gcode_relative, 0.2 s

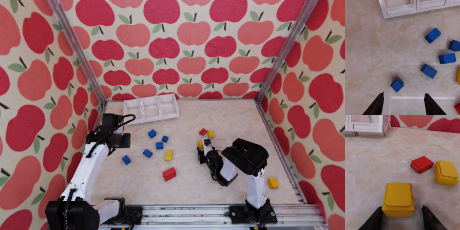R 343 -119 14, 90 21 -38, 24 -97 2, 56. L 294 301 185, 49 -1 -87, -1 -100 0, 56. Camera -126 43 883, 64 2 -77, 0 -100 -2

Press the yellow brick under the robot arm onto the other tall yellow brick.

T1 G91 G1 X-0.3 Y-0.3 Z-1.0 A0.1 B0.3 C0.0 S56.1
T2 G91 G1 X0.0 Y0.0 Z0.0 A0.0 B0.0 C0.0 S56.0
